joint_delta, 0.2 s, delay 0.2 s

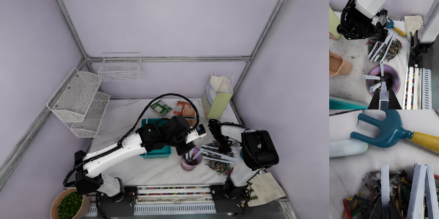R joints 7 96 51 -57 32 113, 225 -357 43, -13 -53 -84, -98 21 2, 9. L joints -66 85 91 -50 8 10, 147 -77 306, 16 -71 -69, -98 -20 -2, 9. Camera -127 53 877, 65 -1 -76, -2 -100 0

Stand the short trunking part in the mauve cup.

R500500500500500500511 L504463348646503503497
